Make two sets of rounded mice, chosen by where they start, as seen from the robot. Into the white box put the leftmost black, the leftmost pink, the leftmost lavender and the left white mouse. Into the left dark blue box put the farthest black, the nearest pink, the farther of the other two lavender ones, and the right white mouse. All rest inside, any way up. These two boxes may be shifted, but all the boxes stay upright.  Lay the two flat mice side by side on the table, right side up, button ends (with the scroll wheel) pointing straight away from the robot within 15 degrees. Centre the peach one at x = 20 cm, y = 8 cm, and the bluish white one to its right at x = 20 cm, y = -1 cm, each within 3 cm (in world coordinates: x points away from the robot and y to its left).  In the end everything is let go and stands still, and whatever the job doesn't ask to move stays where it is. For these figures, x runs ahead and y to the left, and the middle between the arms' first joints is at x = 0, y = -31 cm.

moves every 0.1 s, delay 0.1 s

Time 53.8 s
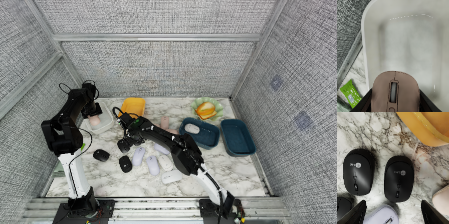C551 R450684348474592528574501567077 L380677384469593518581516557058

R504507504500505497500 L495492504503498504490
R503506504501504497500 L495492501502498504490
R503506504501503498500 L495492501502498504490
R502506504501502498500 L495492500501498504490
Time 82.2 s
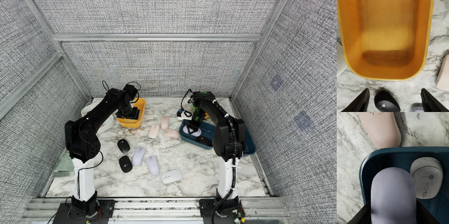C551 R535679359482598491543516589058 L446673373494597522599508492072

R499484495501498503490 L582528483504510492500
R499484496501499502490 L572529489505505492500
R499484497 L549521498505500494500
R499485498 L532519502503498496500
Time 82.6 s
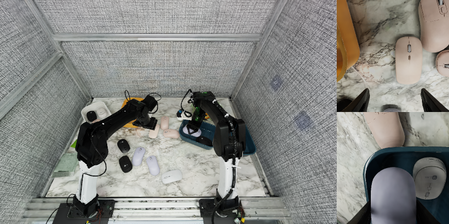C551 R534678358481598489542518589058 L472682364504597523597502476072

R500488499 L516511504502497498500
R500491499 L507504505502497498500
R500493500 L504500504502497499500
R500497501 L503500503502497499500
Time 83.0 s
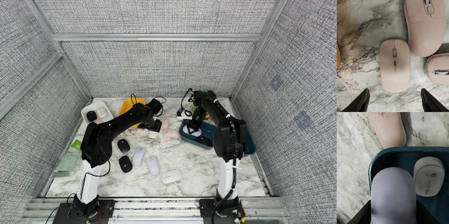C551 R534676357481598490541517589058 L477686364506597524597500476072

L502500502
L501500502
L501500502
hold
